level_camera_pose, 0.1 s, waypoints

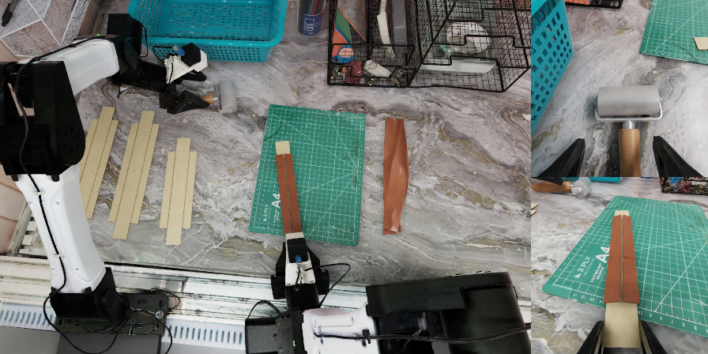R 31 708 125, -7 43 90, 100 -3 9, 29. L -168 681 472, 78 62 13, 14 3 -99, 64. Camera 721, -3 93 36, 100 4 0
R508677281493543590600497509029 L458670368578562513514503401064

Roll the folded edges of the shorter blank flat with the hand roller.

R508677281493544589600497509000 L460675366578562510514499401064
